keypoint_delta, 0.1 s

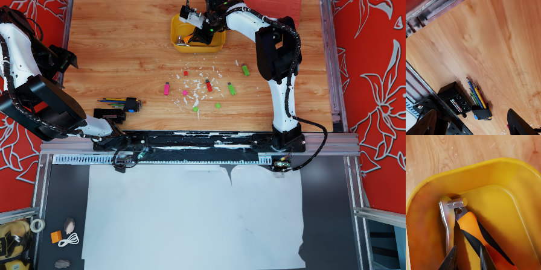R -32 792 561, -58 80 16, 30 3 95, 25. L -453 679 335, 0 100 0, 47 1 88, 78. Camera 843, 0 98 19, 100 0 0

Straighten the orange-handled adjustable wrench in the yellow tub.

R512471500529520486517510501 L500500500502500504498500496
